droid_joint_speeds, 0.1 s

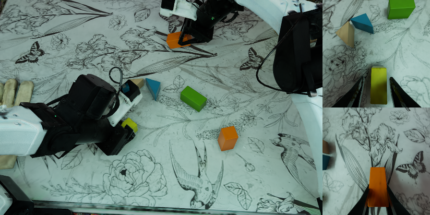R joints 23 148 133 -57 -27 -55, 490 -13 47, 8 54 -84, 99 -13 1, 29. L joints -40 73 22 -3 1 3, 219 121 28, 45 -39 -80, -67 -75 -1, 55. Camera -133 16 689, 53 3 -85, 5 -100 0

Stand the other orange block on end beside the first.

[0.11, -0.84, -0.95, -0.17, 0.96, -0.26, 0.81, 0.02, 0.02, 0.01, -0.01, 0.01, 0.01, 0.43]
